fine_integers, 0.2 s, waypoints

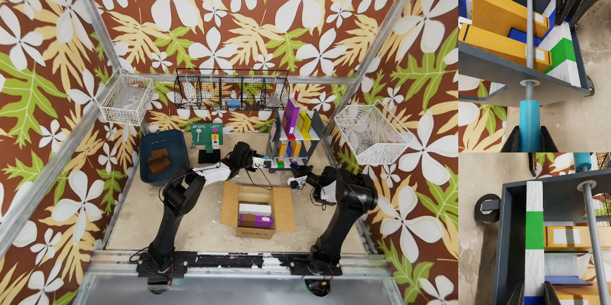R 431 -284 79, 73 66 -16, 22 0 98, 16. L 446 -118 134, 50 -76 -41, -64 -1 -77, 17. Camera -130 44 880, 63 0 -77, 1 -100 1
43114,-28430,7884,9972,18595,16824,1597,44619,-11800,13384,-14390,22047,-17085,1677

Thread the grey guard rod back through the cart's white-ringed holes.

43081,-28354,7970,9808,18600,16849,0,44722,-12673,13287,-14351,22087,-17002,0
